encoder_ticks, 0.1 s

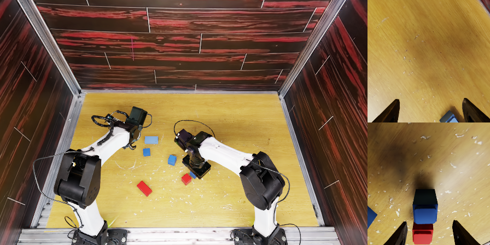R joints 42 112 81 -61 0 90, 255 -64 62, -4 -2 -100, -73 -69 4, 58. L joints -20 106 73 -34 -30 -71, 420 248 99, 47 37 -80, 80 -57 20, 72. Camera -82 14 970, 54 -3 -84, -1 -100 3
2527,3319,2975,1355,2048,3071,58,1826,3254,2878,1658,1707,1238,72

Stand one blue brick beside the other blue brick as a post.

2524,3308,2976,1365,2051,3073,57,1818,3334,3022,1456,1794,1076,67
